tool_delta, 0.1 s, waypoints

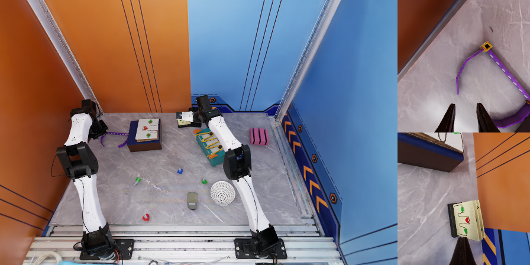R -61 740 738, -58 63 52, 3 -62 78, 0. L -543 794 658, -20 95 25, 74 -2 67, 26. Camera 879, 0 76 65, 100 0 0

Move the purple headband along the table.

R499497500501500501500 L489491515502494499499
